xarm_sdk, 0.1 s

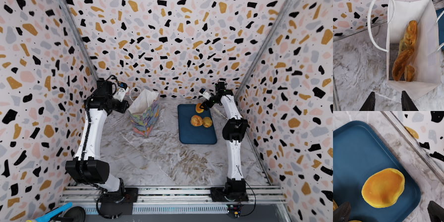R 600 -252 113, 44 38 -81, 75 -65 11, 98. L 391 280 318, 64 -23 -73, -38 -93 -4, 34. Camera -133 64 896, 64 -2 -77, -1 -100 2
right.set_servo_cartesian([600.3, -251.7, 113.0, 172.3, -34.7, 53.9])
right.set_gripper_position(845)
left.set_servo_cartesian([391.4, 280.4, 318.2, -177.0, -42.8, -24.2])
left.set_gripper_position(290)

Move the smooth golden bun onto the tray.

right.set_servo_cartesian([600.3, -250.3, 108.6, 172.1, -34.2, 54.2])
right.set_gripper_position(850)
left.set_servo_cartesian([391.3, 280.3, 318.3, -177.0, -42.8, -24.2])
left.set_gripper_position(298)
